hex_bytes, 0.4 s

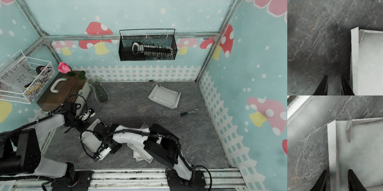R -198 762 203, -27 96 -4, -73 -18 66, 34. L -381 767 342, 18 96 23, 81 -1 -59, 18. Camera 796, 0 78 62, 100 0 0

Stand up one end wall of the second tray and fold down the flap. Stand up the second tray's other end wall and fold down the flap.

7FB8008157FA8087F8BBE7F5815813800800800CEC
